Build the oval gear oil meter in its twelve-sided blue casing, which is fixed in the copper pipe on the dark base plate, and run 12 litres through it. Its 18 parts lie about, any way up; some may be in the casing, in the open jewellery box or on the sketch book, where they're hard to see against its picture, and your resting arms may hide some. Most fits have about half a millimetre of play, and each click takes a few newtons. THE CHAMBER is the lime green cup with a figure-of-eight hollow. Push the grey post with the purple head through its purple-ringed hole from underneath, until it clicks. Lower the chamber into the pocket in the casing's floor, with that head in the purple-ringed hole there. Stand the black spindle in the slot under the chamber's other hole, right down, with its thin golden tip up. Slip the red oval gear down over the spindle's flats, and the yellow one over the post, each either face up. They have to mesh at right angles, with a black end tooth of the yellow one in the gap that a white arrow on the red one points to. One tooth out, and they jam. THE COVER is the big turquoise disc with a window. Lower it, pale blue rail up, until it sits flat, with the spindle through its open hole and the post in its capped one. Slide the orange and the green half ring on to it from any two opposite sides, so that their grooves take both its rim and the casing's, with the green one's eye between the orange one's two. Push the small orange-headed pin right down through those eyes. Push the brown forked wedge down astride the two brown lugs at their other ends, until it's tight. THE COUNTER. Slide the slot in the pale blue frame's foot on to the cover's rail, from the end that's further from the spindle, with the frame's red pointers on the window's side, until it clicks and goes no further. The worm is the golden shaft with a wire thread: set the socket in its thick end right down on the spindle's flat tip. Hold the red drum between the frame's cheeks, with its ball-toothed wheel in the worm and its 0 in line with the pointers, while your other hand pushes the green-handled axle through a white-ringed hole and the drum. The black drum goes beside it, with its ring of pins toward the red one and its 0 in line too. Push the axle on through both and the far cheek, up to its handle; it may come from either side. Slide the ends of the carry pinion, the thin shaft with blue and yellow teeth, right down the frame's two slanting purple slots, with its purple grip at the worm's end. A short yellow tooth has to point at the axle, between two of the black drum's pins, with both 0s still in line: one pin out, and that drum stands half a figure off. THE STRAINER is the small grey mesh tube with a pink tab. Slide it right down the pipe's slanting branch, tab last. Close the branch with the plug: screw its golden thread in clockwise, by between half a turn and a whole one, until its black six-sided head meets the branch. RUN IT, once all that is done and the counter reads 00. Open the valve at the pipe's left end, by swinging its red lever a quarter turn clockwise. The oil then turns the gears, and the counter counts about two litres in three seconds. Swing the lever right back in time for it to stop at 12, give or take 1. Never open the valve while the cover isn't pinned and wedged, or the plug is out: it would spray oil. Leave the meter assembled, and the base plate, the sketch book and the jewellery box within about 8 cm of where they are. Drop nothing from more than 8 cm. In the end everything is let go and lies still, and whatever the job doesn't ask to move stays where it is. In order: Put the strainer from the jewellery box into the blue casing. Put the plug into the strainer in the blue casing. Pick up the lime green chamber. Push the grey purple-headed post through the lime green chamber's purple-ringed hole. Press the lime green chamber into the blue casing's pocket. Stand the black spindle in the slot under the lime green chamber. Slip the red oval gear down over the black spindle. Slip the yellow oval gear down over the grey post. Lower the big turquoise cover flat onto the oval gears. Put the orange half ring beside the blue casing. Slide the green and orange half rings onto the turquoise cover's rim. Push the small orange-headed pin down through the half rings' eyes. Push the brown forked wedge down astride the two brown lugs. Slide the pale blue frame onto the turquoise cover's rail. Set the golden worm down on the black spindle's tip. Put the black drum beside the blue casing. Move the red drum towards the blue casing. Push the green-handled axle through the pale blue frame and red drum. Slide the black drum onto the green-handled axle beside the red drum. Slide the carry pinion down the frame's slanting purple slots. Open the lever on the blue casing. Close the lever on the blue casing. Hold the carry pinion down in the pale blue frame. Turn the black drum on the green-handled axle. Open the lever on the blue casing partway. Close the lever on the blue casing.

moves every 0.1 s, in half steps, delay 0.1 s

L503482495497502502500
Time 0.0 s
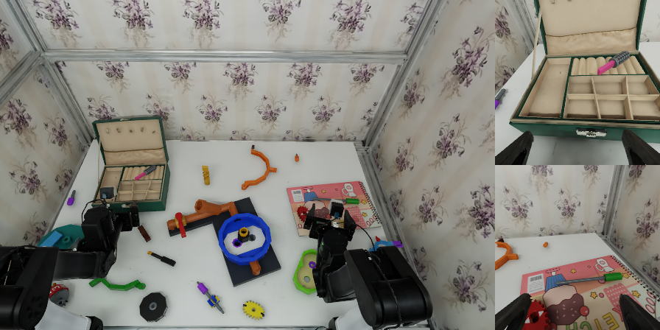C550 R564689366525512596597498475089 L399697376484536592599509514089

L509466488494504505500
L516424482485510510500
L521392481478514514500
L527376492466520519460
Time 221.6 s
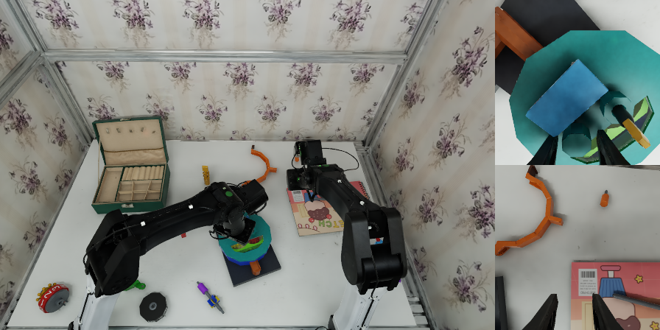C550 R541693396491581557599503512034 L494699348508598517590500457038

R459490590525470506500 L497454487
R458490592525468506500 L496444485
R459490588523470507500 L495442484
R460498582522470506500 L463450478496504501500
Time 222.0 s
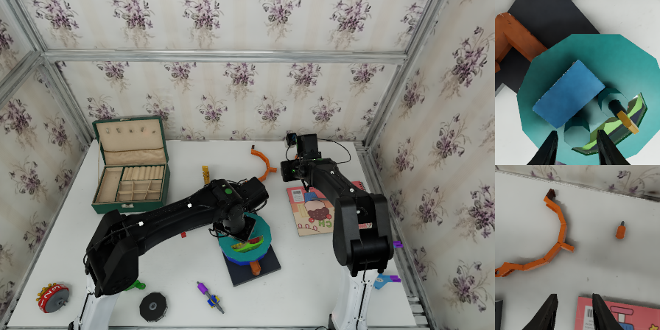C550 R536694410481576563597504525034 L494696349508598517590500457038

R459502578522470506500 L434458471494506502500
R458506579522468506500 L410462464495510504500
R468502556519476505500 L432470475494508502500
R468508553519476505500 L437476478494510499500
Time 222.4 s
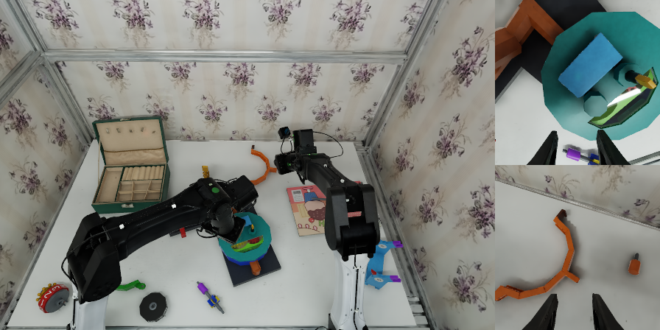C550 R531697421471570565593504537034 L485691345507598517590501456038

R466514554519474505500 L435486475493512501500
R460520569522470506500 L416492464491514502500
R463530560521470507500 L413482467493514501495
R466534544519472505500 L420478469493514498495
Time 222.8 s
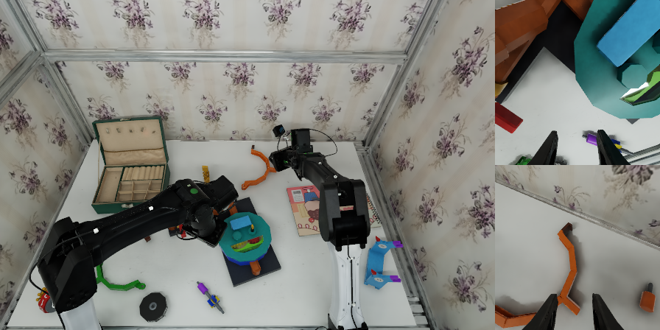C550 R526701430463565566588503547034 L472691343504599515588503453037

R468530537519474505500 L421482468493516498500
R475510530517480505500 L420490466492516499500
R482494522514486505500 L418494463492516499500
R489484511511492504500 L419494465492516499500
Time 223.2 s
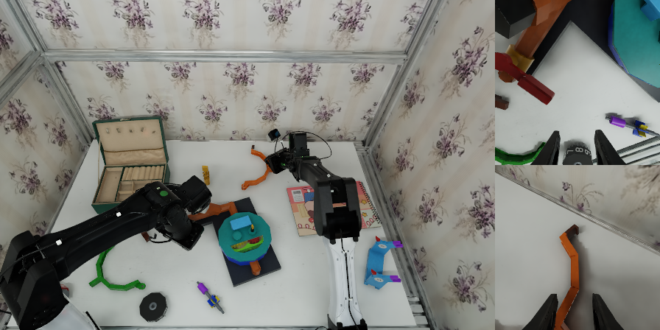C550 R523708434455562565583502555034 L457689340504599515586504450034

R491482512510494503500 L449494471493514498500
R492486509508494501500 L449494471493514498500
R493488508507494502500 L441498467489516499500
R495492507507496502500 L422502462489514499500
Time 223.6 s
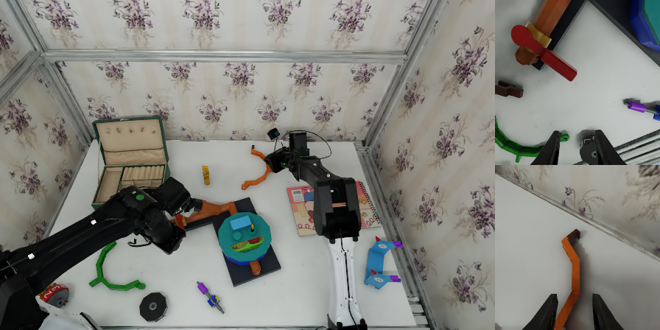C550 R522706435454560566582501557034 L446689337504599515584505446034

R497498502 L447496468490514497500
L448498462489516499500
R499508498 L442502462487518500500
R500510497 L423506456486516501500
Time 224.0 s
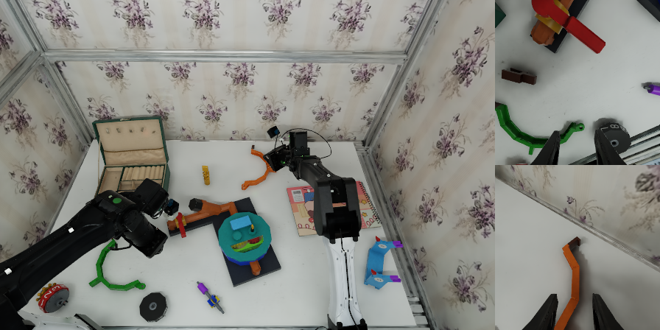C550 R522704436452557567581500558034 L436689335504599514582505443034

R502510496 L446502461489514499500
R500510497 L451502460489516499500
R500508497 L445506459488518497500
R500508497 L427510456486518498500
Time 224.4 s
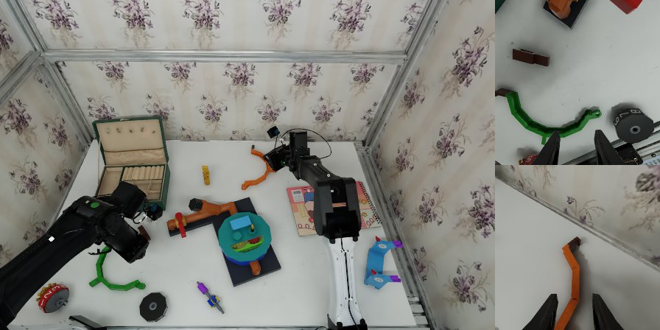C550 R522705436452557567581500558034 L424690333502599513580506441034

R500506497 L450504463488516497500
R500504497 L455506462488520497500
R500504497 L450512463488522497500
R500504497 L433518456488520497500
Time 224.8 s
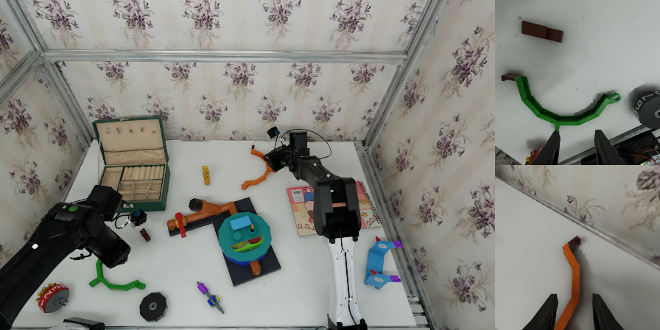C550 R522705436452557567581500558034 L412691330500599511578507438034

R500504497 L458510462489520496500
R500504497 L463512466489524496500
L463516468489524496500
L454522467488520494500
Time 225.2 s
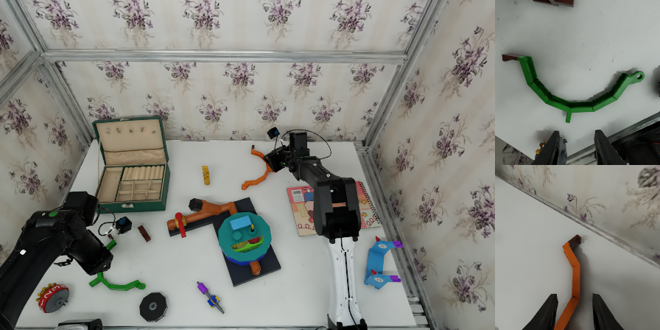C550 R522706436452557567581500558034 L402694326498600507575506434034

L462520474491522495500
L483510485495520494500
L493514488495520494500
L497520490493518495500
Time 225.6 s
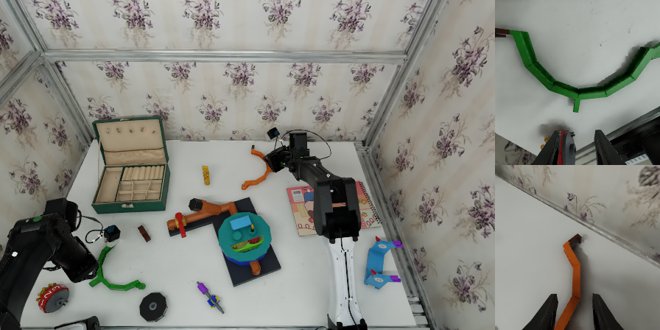C550 R522706435452557567581500558034 L394697323498600504572505430034

L496522488493514495500
L497520490493512495500
L498518491493510495500
L499516493493510495500
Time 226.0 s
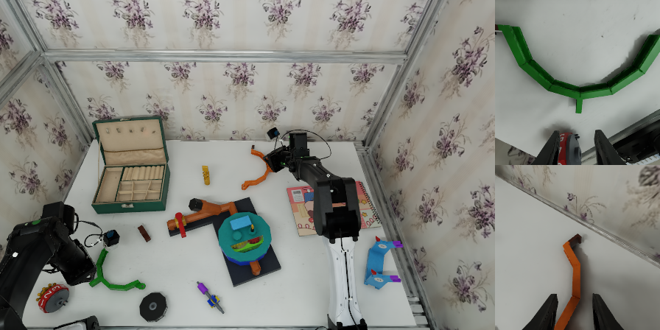C550 R522706435452557567581500558034 L392700322497600504568505426034

L500516490493510495500
L500516490493508495500
L503512490495506494500
L505508491494504492500
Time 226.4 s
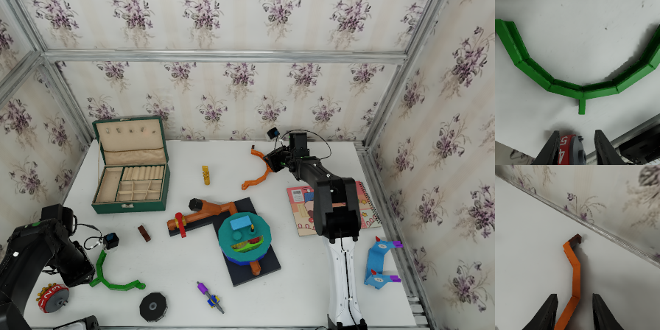C550 R522706435452557567581500558034 L390702322496600503565505424034

L509504493494504492500
L511504491494504492500
L511502491494502492500
L513502490494502492500
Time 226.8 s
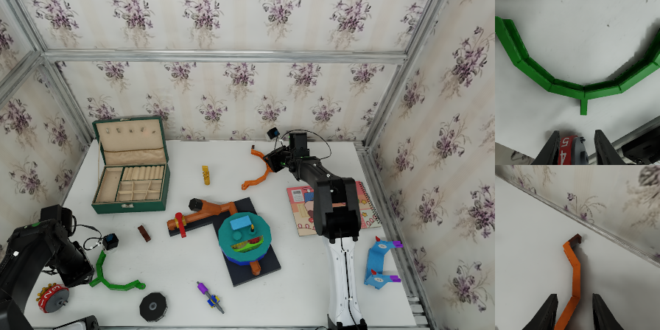C550 R522706435452557567581500558034 L389703322496600503564505423034

L511502491494502492500
L511500491495502494500
L511498494498500494500
L508496497
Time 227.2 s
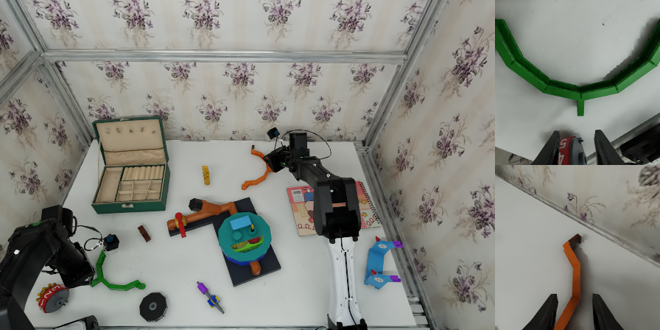C550 R522706435452557567581500558034 L390704321498600501564502423034

L504496499
hold
hold
L500496503
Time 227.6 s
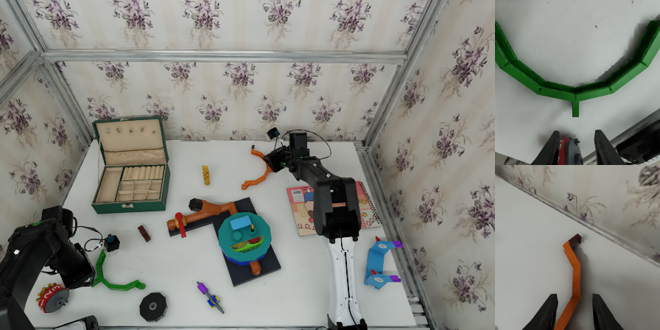C550 R522706435452557567581500558034 L391704320500600500564500423034

L498496504
L498498504
L498498504
L498498504
L498498504
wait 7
R491506507
R481514515
R479520524
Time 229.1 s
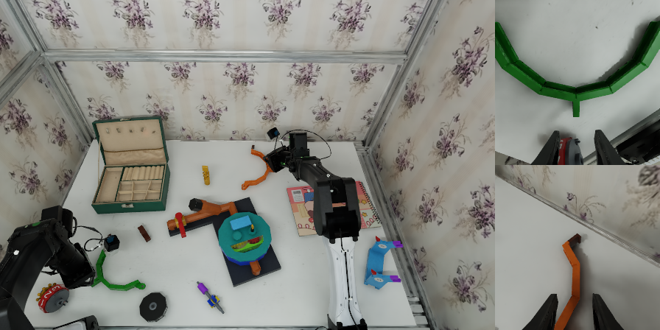C550 R522706436453557567582500558034 L391703321499600500564501423033

R479524529
R475526527497500500500
R473524521
R478514517
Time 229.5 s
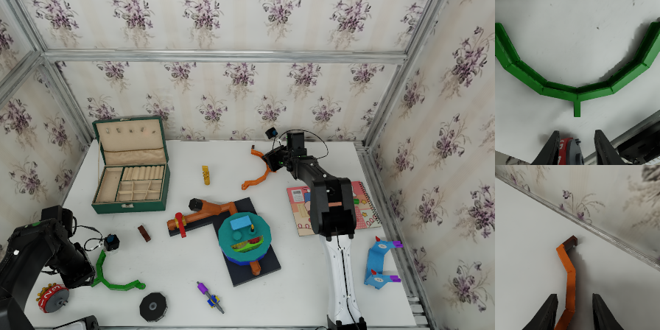C550 R521709439453558567582499558034 L391703321499600501564501423033

R481514512
R483514514
R484512515
R481514515
